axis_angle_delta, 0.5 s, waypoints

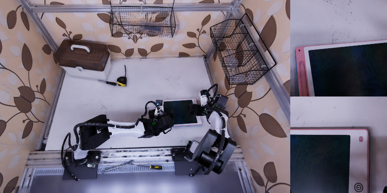R 266 -378 77, 59 19 -79, 9 -98 -17, 92. L 233 -168 100, 76 -36 -53, -24 -93 29, 92. Camera -117 -44 930, 48 -2 -88, -3 -100 0

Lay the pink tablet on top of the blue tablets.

right position: -0.2 0.2 1.1; rotation: 0.57 -0.62 0.54 1.3
left position: -0.1 0.0 1.6; rotation: 0.61 0.33 -0.72 1.2
